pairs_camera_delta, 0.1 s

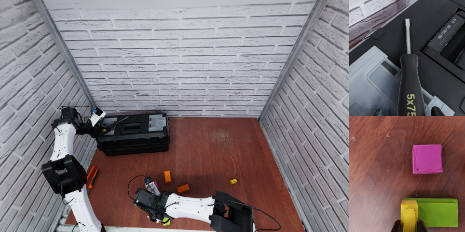R -91 409 793, -19 30 94, 88 -36 29, 14. L -381 67 907, 58 4 81, 71 47 -53, 46. Camera 891, -3 -69 -72

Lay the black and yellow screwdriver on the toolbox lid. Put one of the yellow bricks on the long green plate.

R: position x=+1 y=+1 z=+2 rotation rx=+0.0 ry=+0.3 rz=+0.1 grip=-14 | L: position x=+0 y=-2 z=-4 rotation rx=+0.8 ry=-0.9 rz=+0.9
